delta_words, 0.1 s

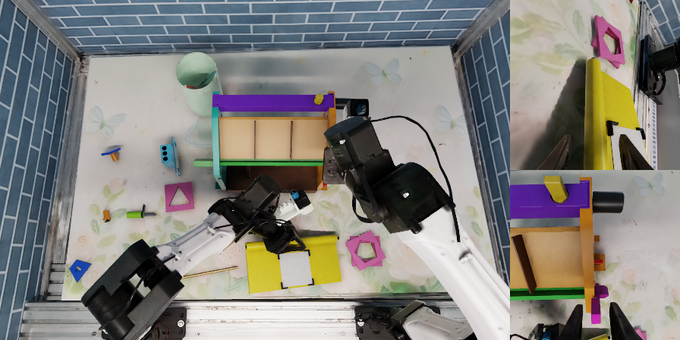R 162 623 199, 0 84 54, 100 1 -1, 25. L 87 819 39, 76 58 -31, 23 -68 -70, 46. Camera 868, -2 97 26, 100 2 0

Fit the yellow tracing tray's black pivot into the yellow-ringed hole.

R tipaway 0 open 1 L right 1 near 2 tipaway 0 open 1
